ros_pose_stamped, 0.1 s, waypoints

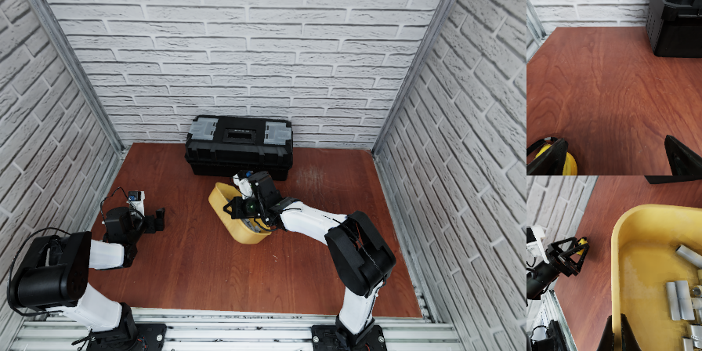R 346 50 141, 29 79 -55, 42 -62 -66, 5. L 378 334 68, 88 -1 -47, -1 -100 1, 93. Camera -119 -54 885, 63 -1 -78, 0 -100 2
right_pose: {position: {x: 0.3464, y: 0.0496, z: 0.1411}, orientation: {x: -0.870, y: -0.133, z: -0.230, w: 0.416}}
right_gripper: {position: 0.0047}
left_pose: {position: {x: 0.3778, y: 0.3335, z: 0.0678}, orientation: {x: 0.857, y: -0.001, z: 0.516, w: 0.005}}
left_gripper: {position: 0.0932}

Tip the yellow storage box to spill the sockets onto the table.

right_pose: {position: {x: 0.3866, y: -0.0103, z: 0.1611}, orientation: {x: -0.834, y: -0.069, z: -0.182, w: 0.516}}
right_gripper: {position: 0.0000}
left_pose: {position: {x: 0.3779, y: 0.3335, z: 0.0679}, orientation: {x: 0.856, y: -0.001, z: 0.516, w: 0.005}}
